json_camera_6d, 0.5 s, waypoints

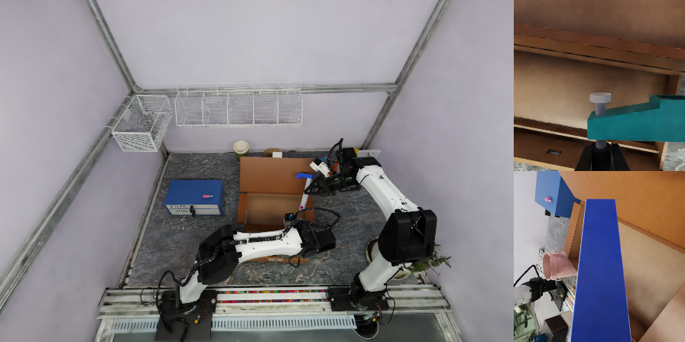R 198 81 811, -78 36 52, 61 25 75, 12. L 123 288 797, -8 32 95, 99 -7 11, 14. Camera 888, -1 -63 -77
{"right": {"position": [0.198, 0.081, 0.811], "rotation": [-0.142, -0.901, 0.411, 0.612, 0.246, 0.752], "gripper": 0.012}, "left": {"position": [0.123, 0.288, 0.797], "rotation": [-0.103, -0.946, 0.308, 0.992, -0.073, 0.108], "gripper": 0.014}}

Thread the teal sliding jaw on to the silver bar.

{"right": {"position": [0.137, 0.111, 0.813], "rotation": [-0.115, -0.673, 0.730, 0.638, 0.514, 0.574], "gripper": 0.000}, "left": {"position": [0.089, 0.276, 0.768], "rotation": [-0.062, -0.896, 0.439, 0.938, -0.202, -0.280], "gripper": 0.000}}
